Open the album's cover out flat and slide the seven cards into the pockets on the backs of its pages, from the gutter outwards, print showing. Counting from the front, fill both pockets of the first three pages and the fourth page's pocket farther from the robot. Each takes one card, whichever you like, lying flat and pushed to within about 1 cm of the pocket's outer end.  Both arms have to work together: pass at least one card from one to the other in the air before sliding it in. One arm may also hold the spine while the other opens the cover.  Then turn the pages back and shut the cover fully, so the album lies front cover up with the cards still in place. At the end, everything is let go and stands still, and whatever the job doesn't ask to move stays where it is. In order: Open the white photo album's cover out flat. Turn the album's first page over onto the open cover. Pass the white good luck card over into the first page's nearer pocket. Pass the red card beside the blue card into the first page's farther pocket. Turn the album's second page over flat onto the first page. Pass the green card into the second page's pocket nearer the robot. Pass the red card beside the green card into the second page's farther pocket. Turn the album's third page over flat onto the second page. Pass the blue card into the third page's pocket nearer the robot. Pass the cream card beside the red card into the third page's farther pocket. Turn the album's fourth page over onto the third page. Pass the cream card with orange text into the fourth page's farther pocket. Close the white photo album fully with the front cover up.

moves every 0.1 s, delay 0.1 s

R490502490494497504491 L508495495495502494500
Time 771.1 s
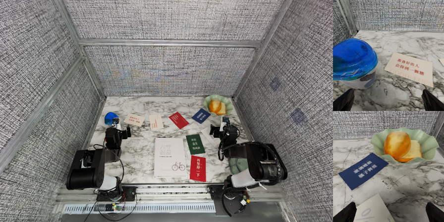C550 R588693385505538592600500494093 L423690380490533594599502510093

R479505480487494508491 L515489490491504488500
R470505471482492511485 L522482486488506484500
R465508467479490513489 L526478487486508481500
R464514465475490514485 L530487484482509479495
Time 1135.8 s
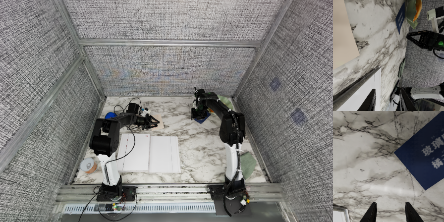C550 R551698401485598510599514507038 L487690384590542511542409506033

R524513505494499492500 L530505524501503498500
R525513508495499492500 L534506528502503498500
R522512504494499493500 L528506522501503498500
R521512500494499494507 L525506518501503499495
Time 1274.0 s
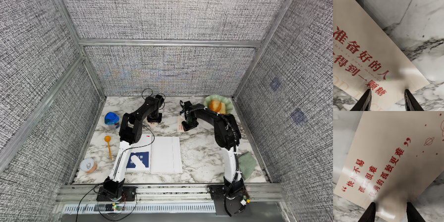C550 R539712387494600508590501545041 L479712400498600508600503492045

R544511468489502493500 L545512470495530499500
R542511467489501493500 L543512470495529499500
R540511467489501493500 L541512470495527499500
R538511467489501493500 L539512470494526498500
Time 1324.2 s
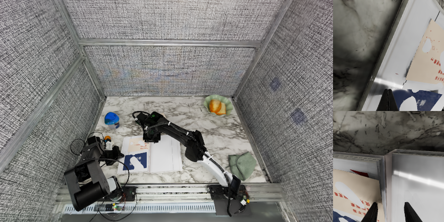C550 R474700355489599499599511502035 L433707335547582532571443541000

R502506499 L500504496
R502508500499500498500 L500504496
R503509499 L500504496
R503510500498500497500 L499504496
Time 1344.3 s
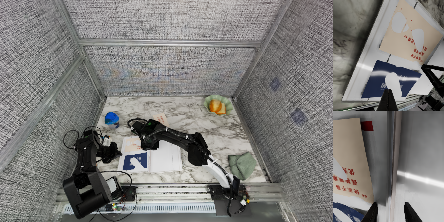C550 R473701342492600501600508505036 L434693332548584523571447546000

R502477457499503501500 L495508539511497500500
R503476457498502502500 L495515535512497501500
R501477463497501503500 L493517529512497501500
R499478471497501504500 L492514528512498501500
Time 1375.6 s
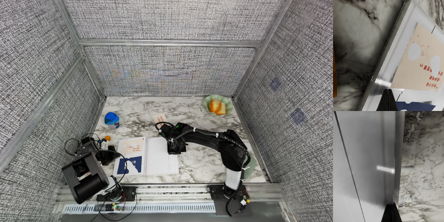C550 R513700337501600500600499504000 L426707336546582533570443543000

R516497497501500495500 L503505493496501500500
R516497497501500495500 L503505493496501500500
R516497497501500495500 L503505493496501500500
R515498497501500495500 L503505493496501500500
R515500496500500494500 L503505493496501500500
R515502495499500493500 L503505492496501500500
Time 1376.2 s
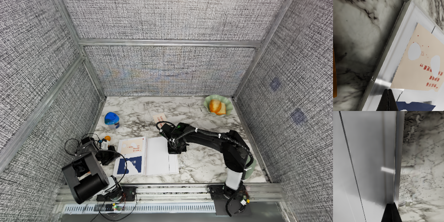C550 R513698337498600502600502504000 L426707336546582533570443543000

R515503495498500493500 L503505493496501500500
R514503495498500493500 L503505493496501500500
R513503494498500494500 L503505493496501500500
R510502495498500495500 L503505492496501500500
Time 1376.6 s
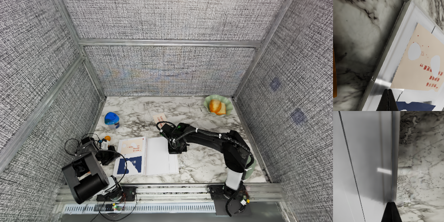C550 R514698337501600502600499504000 L426707336546582533570443543000

R507502496498500497500 L503505492496501500500
R503500498 L503505493496501500500
L503505493496501500500
L503505492496501500500
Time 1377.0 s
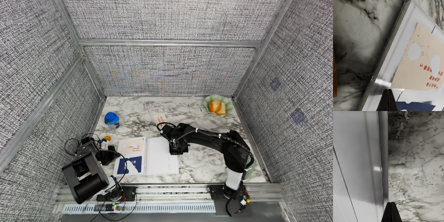C550 R516699336504600501600496504000 L426707336546582533570443543000

L503505493496501500500
L503505493496501500500
R496502500 L503505493496501500500
R493503500 L503505493496501500500
R490504501 L503505493496501500500
R487504501 L503505493496501500500
R487504501 L503505493496501500500
R485504500 L503505492496501500500
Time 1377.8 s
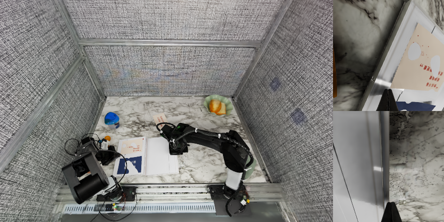C550 R516699336504600501600496505000 L426707336546582533570443543000

R485504500 L503505493496501500500
R486504500 L503505493496501500500
R489504500 L503505493496501500500
R492504501 L503505493496501500500
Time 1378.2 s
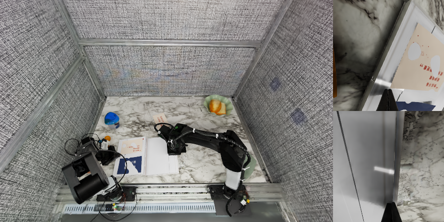C550 R513699336504600501600496506000 L426707336546582533570443543000

R493503501 L503505492496501500500
R493503501 L503505492496501500500
R493504501 L503505493496501500500
R494503501 L503505493496501500500
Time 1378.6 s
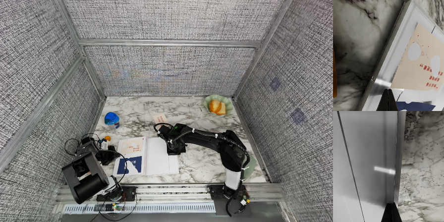C550 R513700336505600501600495505000 L426707336546582533570443543000

R494502500 L503505493496501500500
R494500500 L503505493496501500500
R494500500 L503505493496501500500
R495500500 L503505493496501500500
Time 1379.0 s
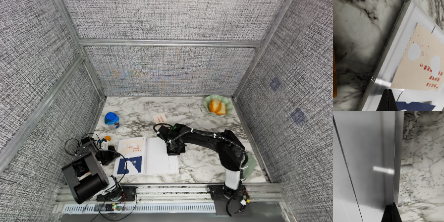C550 R513700336506600501600494504000 L426707336546582533570443543000

R495500500 L503505493496501500500
R495500500 L503505493496501500500
R495500501 L503505493496501500500
R495500500 L503505492496501500500
R495500500 L503505493496501500500
R496500501 L503505493496501500500
R496500500 L503505493496501500500
R496500501 L503505493496501500500
R496500501 L503505493496501500500
R496500501 L503505493496501500500
R497500501 L502505493496501500500
R498499501 L501505493497500500500
R493500501 L501505493497500500500
R488501501 L501505493497500500500
R489501501 L502505493497501500500
R489501501 L502505493497501500500
R489501501501499504500 L503505493496501500500
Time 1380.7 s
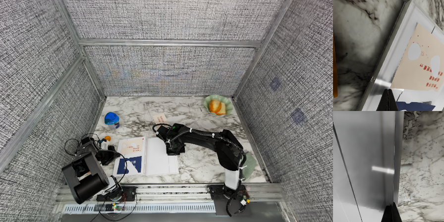C550 R513700336508600500600492504000 L426707336546582534570443544000

R489500501501499504500 L503505493496501500500
R489500501501499504500 L502505493497501500500
R489499501501499504500 L502505493497500500500
R489499502501499504500 L502505493497501500500
R489498501501499504500 L503505493496501500500
R489496501501499504500 L502505493496501500500
R488494501501499504500 L502505493496501500500
R487486501501499506500 L502505493496500500500
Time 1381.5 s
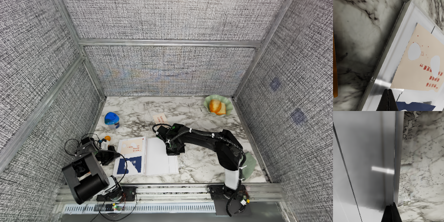C550 R513700335509600500600491504000 L426707336545582534570443543000

R485478501501499509500 L502505493496501500500
R482466501501499516500 L502505493496501500500
R478454501501499523500 L502505493496501500500
R477454501501499524500 L502505493496501500500
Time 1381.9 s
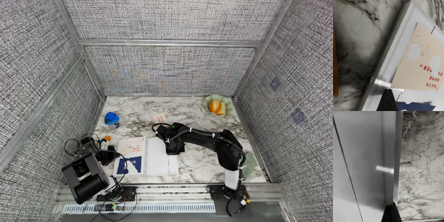C550 R512696335506600500600494504000 L426707336545582534570443544000

R472452501500499529500 L501493496498501500500
R468457501499499531500 L500480499500500500500
R464460501498498534500 L501463499
R465462502499498533500 L502448500
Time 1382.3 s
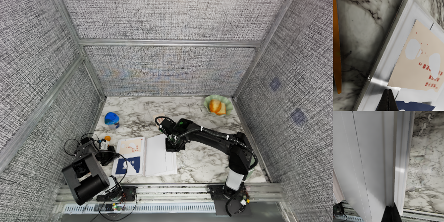C550 R504685335482598500598518504000 L426706335544584532571445545000

R476467501499499528500 L500441506
R483474498498500523500 L501443506503501499500
R488481499497502519500 L514450508503503494519
R490485501497503516500 L524454513505504490519
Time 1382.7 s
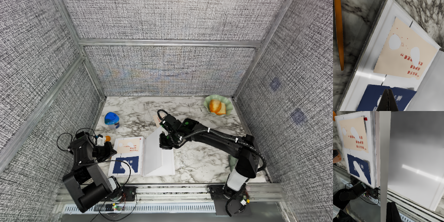C550 R488674334446584497584554508000 L425691335544584531572446545005

R492487502498503514500 L531456518507505487514
R501492503499504508500 L533453523510504485519
R509496504499504503500 L534451526511504484519
R516499505500505498500 L534450527511504483510
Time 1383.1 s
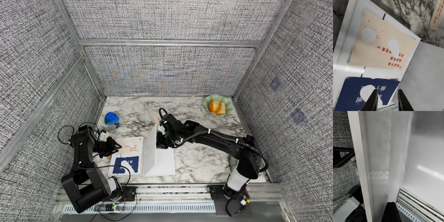C550 R482671333434575495575566507000 L432684338552581529570441540032

R519502504500505496500 L535450528511504482520
R521504504500505495500 L535450527511504482519
R522504504500504494500 L533451526511504482510
R519504503500504494500 L525458521510502485500
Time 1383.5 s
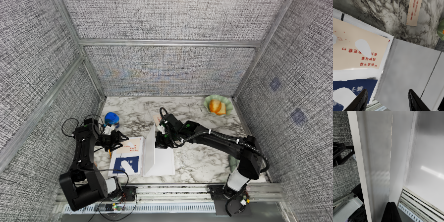C550 R482669333433574495574568506000 L442674344564571530564430532056

R515506504500503495500 L521461520509502486519
R511507502500502495500 L520464518509502488519
R506507501500501496500 L520463518509503489510
R502503500 L518465517510502489500
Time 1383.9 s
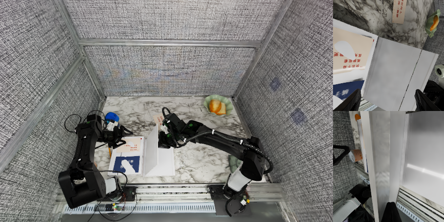C550 R486670334435576497576565504000 L447669346569566530559425530074

L515467517510502490500
L513469516509502491500
L512469515509502492500
L512469514510502492500
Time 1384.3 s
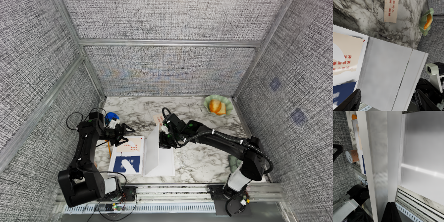C550 R487671334436577497577564503000 L450666348572562530555422529074

L512470513510502492500
L512470513510502492500
L510471512509502493500
L508473511509502494500
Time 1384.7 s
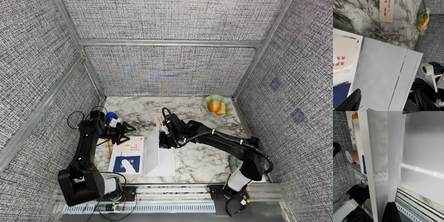C550 R487671334436577497577564504000 L452664350574560530553420528074

L507475510509502494500
L507477509509502494500
L506477509509502494500
L506477509508502495500
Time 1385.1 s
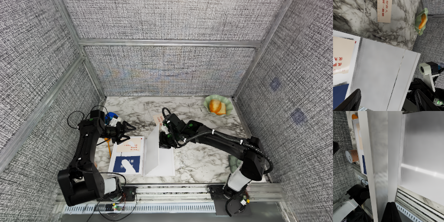C550 R487671334436577497577564504000 L452664350575559531553419527074

L506480508507502496500
L504486505505501497500
L503494502502501497500
L501498500
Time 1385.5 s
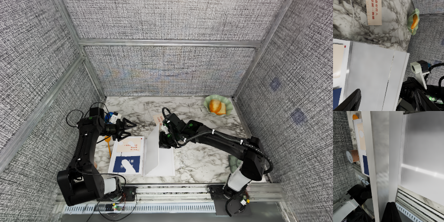C550 R486670334436577498577564504000 L453658352577554533550416521074

hold
hold
hold
hold
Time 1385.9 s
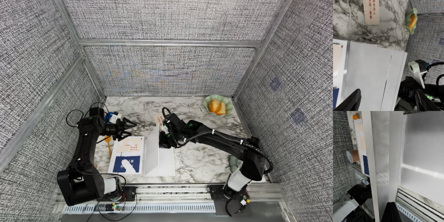C550 R486670334436577498577564504000 L454658352578553533549415521074

R488501491499500506500
R476501482499500512500
R471502479498500514500
R465501477498500514500
R458494482499501516500
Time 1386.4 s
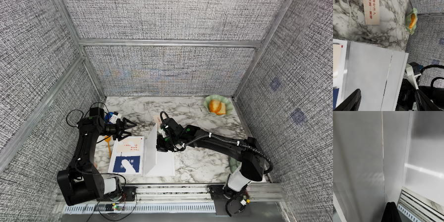C550 R480673329431572497572569504000 L454658352578553533549415521074

R463495488499501514500
R462504489498501511500
R461509490498502510500
R464508490498502509500
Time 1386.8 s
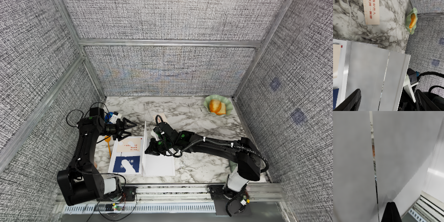C550 R468673325423564496563577504000 L454658352578553533549415521074

R475503493499502507500
R487497498499502505500
R494494502500502504500
R496495501500502503500
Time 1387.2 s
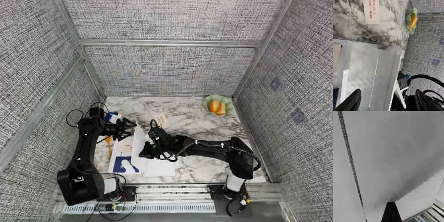C550 R463675323421561495561579504000 L454658352578553533549415521074

R497496500 L501506501497499508500
R497497500 L502513502494499515500
R513494500500501499500 L502516502493499519491
R528492500500500497500 L500517503492498520491
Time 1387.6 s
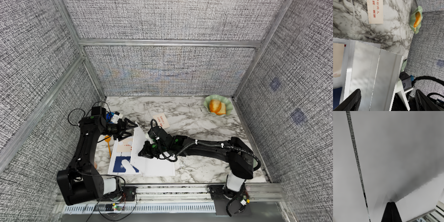C550 R462674324420559497559580503000 L455660352575559530555420521073

R541489500500500494500 L497518504492496519495
R551486498500499493500 L489519503493495516481
R554486500501499492500 L483520501494495513481
R555493497500498491500 L479520499495496511490
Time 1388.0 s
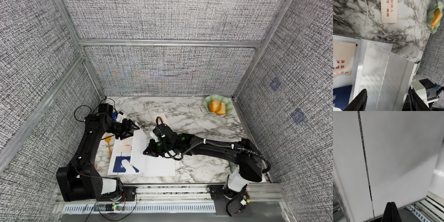C550 R473668325421561499561579503000 L455665352563573525569432526048

R552505504500496487514 L475521497497496506486
R550515511500494485509 L470521496499496501486
R548520518500493483506 L468523494500496497493
R535513510500493487500 L479518494500499497500
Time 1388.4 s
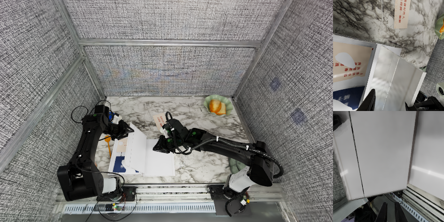C550 R486669331429570500570571503009 L446669353559576529569435531034

R532510510500491488507 L484518494502500493500
R534513511500491487507 L483519495504500490500
R539517516500491485505 L478524494505499487500
R533514511499493488500 L485518497505500489500
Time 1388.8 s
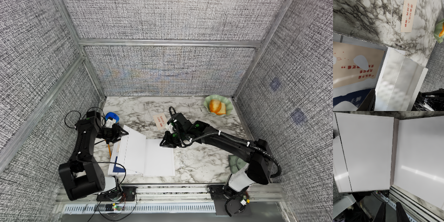C550 R493670337435576500576565508014 L439674351562572531564431533034

R533513509499492488508 L490517498507501490500
R535513510499491487508 L491517499508500490500
R540514516500491486505 L488521498508498489500
R534512511499493488500 L491517498506498491500
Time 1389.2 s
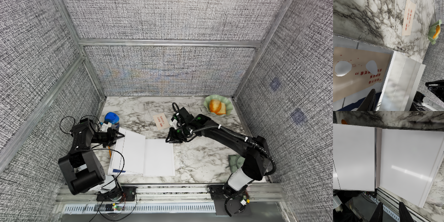C550 R503673345444583499582556513022 L432681351568564536556423531034

R535513510499492487509 L493515498506499493500
R536513511499492486508 L493514499506499493500
R540514516499492485505 L490518498505497492500
R535513511498494488500 L494515498503497493500
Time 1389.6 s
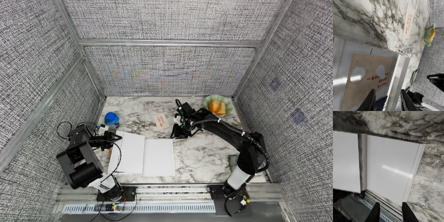C550 R511676353453588499587547518029 L428686351570559541551419529034

R536515509498493487505 L494510497503498495500
R536516509499492486505 L491505498503498496500
R540518514499492485500 L487506497502497496500
R533515509498494488500 L491504498501498496500
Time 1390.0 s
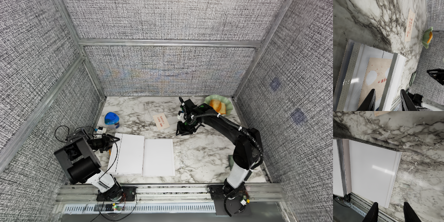C550 R520680360463593500590536522034 L424690351570556544549417528034

R534517509498494488500 L490500498501498497500
R533519509498493487500 L487497498501499497500
R537522513499493486500 L482496498501498497500
R531518508498494488500 L488497497500499497500
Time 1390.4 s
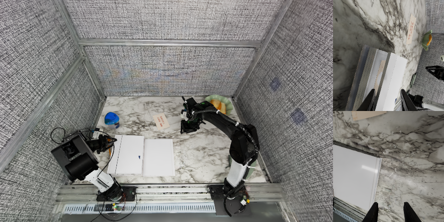C550 R527685365471596500592528526034 L420691351569556546548417528034

R532519508498494488500 L497491495499500497500
R532519510498493487500 L503485495499500497500
R535522513498493486500 L503481495498500497500
R531518509497495488500 L502483495499499497500
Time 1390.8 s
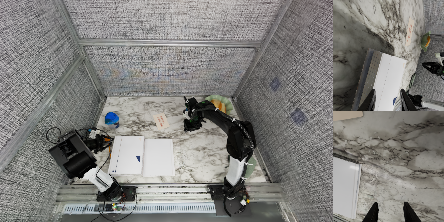C550 R536692372483598502594516531034 L417688351570555546548416527034

R528516506497495489500 L503481495499499497500
R523512505498495491500 L504480495
R522511505498496492500 L504479495
R521511504497496493500 L504480496
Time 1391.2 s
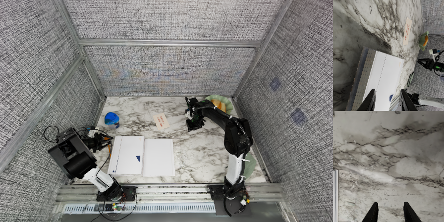C550 R542696376491600502594508534034 L416685351570555546547416528034

R519509502497497493500 L504482495
R515508500497497494500 L504484496
R514507498497497495500 L504486496
R513506498497498496500 L504486496
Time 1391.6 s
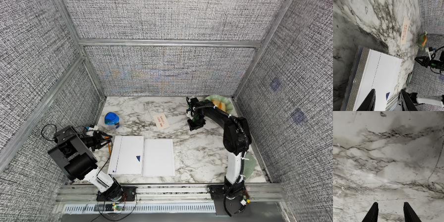C550 R545698379495600503593503535034 L417682351570554546547416528034

R514507498496498496500 L504487496
R514508498496498495500 L504486496
R511507496495498496500 L503488496
R509504494496499497500 L503490496
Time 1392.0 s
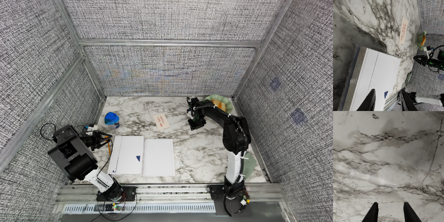C550 R547700381498600504593500537034 L417680351570554546547416528034

R507502493496499498500 L503492496
R507501492496499498500 L503493496
R507501492495499498500 L503493497
R507502491495499498500 L503494497
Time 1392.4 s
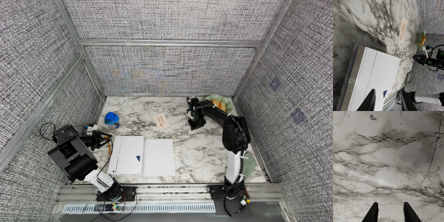C550 R547700381499600505593499537034 L417679350570554546546416528034

R506501492496500499500 L502496498
R505502492496500499500 L502498499
R503502494497500499500
R502502495
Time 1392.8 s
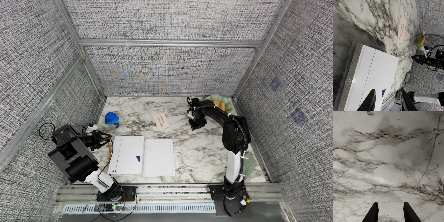C550 R549700380500600503593499537034 L417678350571554546546416528034

R501502497
R500501498
hold
hold
